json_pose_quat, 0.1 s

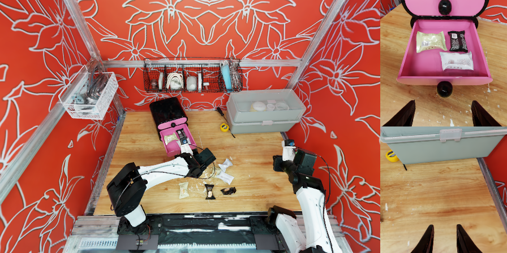R 264 -362 164, 77 -8 -64, -10 -100 0, 31. L 304 103 140, 76 29 -58, 36 -93 1, 68. Camera -122 69 874, 64 0 -77, 0 -100 -1
{"right": {"position": [0.264, -0.362, 0.164], "rotation": [0.022, 0.903, -0.042, 0.426], "gripper": 0.031}, "left": {"position": [0.304, 0.103, 0.140], "rotation": [0.080, -0.872, -0.166, -0.453], "gripper": 0.068}}

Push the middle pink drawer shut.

{"right": {"rotation": [0.022, 0.904, -0.042, 0.425], "gripper": 0.030}, "left": {"position": [0.325, 0.096, 0.121], "rotation": [0.051, -0.869, -0.166, -0.464], "gripper": 0.069}}
